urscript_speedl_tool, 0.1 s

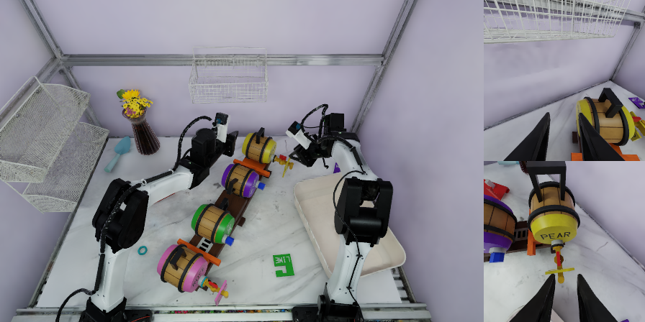R 191 718 632, -54 70 47, 60 -7 80, 28. L -40 660 681, 43 17 88, 90 -1 -44, 40. Camera 884, 0 77 64, 100 0 0

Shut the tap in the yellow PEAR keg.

speedl(in_tool([0.011, 0.002, 0.009, 0.25, -0.21, -0.11]), a=5) # right
rq_move(180) # right
speedl(in_tool([0.000, 0.000, 0.000, -0.02, 0.01, 0.00]), a=5) # left
rq_move(150) # left
